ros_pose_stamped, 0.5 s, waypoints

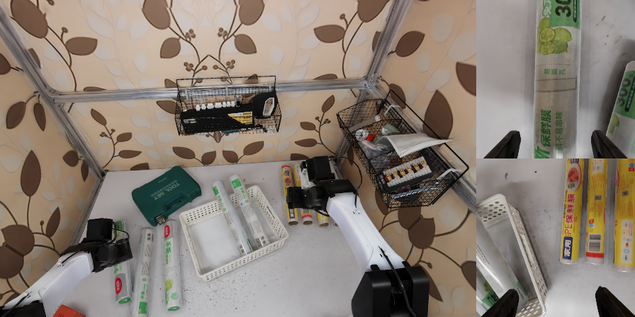R 395 -275 186, 48 12 -87, -3 -99 -15, 74. L 312 350 59, 39 15 -91, 35 -94 -1, 66. Camera -55 -57 869, 70 -3 -72, -7 -100 -2
right_pose: {position: {x: 0.3953, y: -0.2748, z: 0.1863}, orientation: {x: -0.965, y: 0.035, z: -0.249, w: 0.070}}
right_gripper: {position: 0.0737}
left_pose: {position: {x: 0.3122, y: 0.3500, z: 0.0594}, orientation: {x: -0.961, y: -0.173, z: -0.210, w: 0.042}}
left_gripper: {position: 0.0664}

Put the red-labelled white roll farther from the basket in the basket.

right_pose: {position: {x: 0.3478, y: -0.2600, z: 0.2150}, orientation: {x: -0.961, y: 0.035, z: -0.247, w: 0.119}}
right_gripper: {position: 0.0749}
left_pose: {position: {x: 0.3127, y: 0.3491, z: 0.0183}, orientation: {x: -0.964, y: -0.166, z: -0.206, w: 0.033}}
left_gripper: {position: 0.0653}
